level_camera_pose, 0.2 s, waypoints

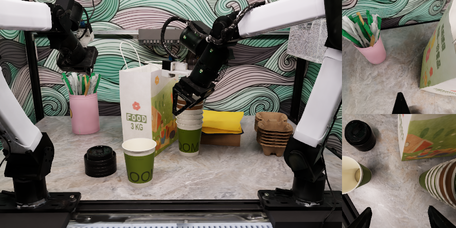R 36 217 796, -42 86 27, 51 -2 86, 78. L -249 136 903, 12 62 77, 99 1 -16, 0. Camera 403, 0 28 96, 100 0 0
R509554449458586527551498586078 L438534476512562577599501484000

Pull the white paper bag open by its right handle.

R517553450457587522544500590072 L443528473516565574597501478000
